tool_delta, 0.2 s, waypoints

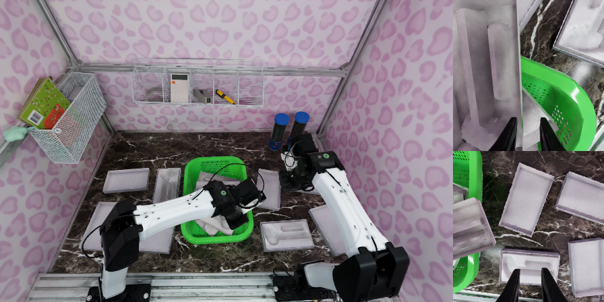R 220 658 402, -5 94 32, 99 0 16, 21. L 46 747 329, 21 94 26, 43 15 -89, 25. Camera 876, 1 77 64, 100 -1 0

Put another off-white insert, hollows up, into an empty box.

R500501501500499500501 L497497510500499498499
